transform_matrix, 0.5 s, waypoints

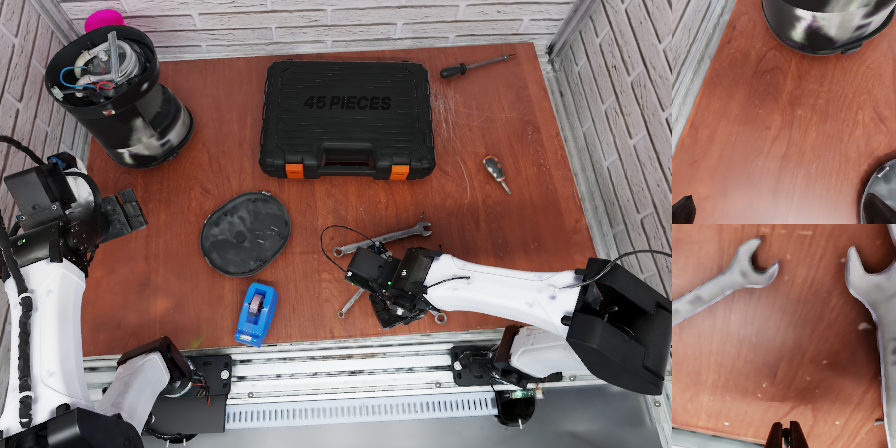R 106 -109 33, -2 -2 -100, 35 -94 1, 4. L 269 404 165, 53 18 -83, 34 -94 1, 94. Camera -21 19 856, 35 -2 -94, -4 -100 1
right matrix: 0.937 0.348 -0.023 0.106 0.348 -0.937 -0.017 -0.109 -0.028 0.008 -1.000 0.033; gripper: 0.004
left matrix: 0.775 0.340 0.532 0.269 0.287 -0.940 0.183 0.404 0.563 0.011 -0.827 0.165; gripper: 0.094

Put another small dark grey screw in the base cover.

right matrix: 0.868 0.477 0.134 0.199 0.468 -0.878 0.095 0.019 0.163 -0.020 -0.986 0.069; gripper: 0.000
